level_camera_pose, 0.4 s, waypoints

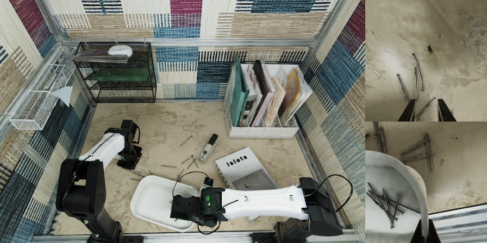R 52 785 202, -8 97 25, 95 15 -29, 5. L -211 825 410, 4 100 5, 36 -6 93, 28. Camera 886, 0 78 62, 100 0 0
R513696301492597525595515471005 L447706353504600505536494593028

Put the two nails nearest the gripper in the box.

R515697301496596527594513468000 L445710349501600499531501595027
